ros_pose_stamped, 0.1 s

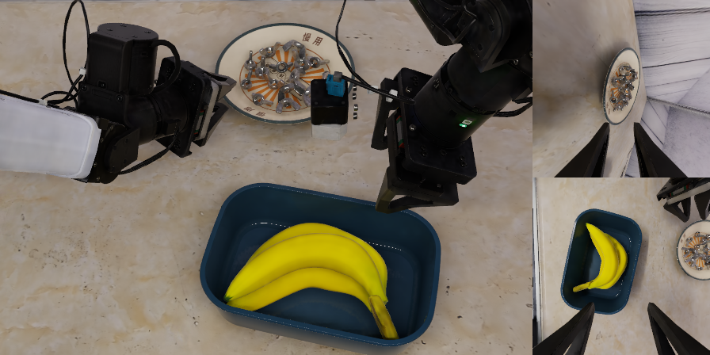R 290 -91 167, 6 40 -92, 100 -1 6, 67. L 477 88 73, 67 -55 -49, 38 -31 87, 30. Camera -105 0 696, 59 4 -81, 2 -100 -3
right_pose: {position: {x: 0.2903, y: -0.0908, z: 0.1671}, orientation: {x: -0.690, y: -0.694, z: -0.165, w: 0.122}}
right_gripper: {position: 0.0667}
left_pose: {position: {x: 0.4766, y: 0.0880, z: 0.0731}, orientation: {x: 0.779, y: 0.372, z: 0.215, w: 0.457}}
left_gripper: {position: 0.0299}

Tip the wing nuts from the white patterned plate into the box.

right_pose: {position: {x: 0.2772, y: -0.0825, z: 0.1693}, orientation: {x: -0.672, y: -0.715, z: -0.133, w: 0.139}}
right_gripper: {position: 0.0663}
left_pose: {position: {x: 0.4775, y: 0.0864, z: 0.0719}, orientation: {x: 0.779, y: 0.370, z: 0.214, w: 0.459}}
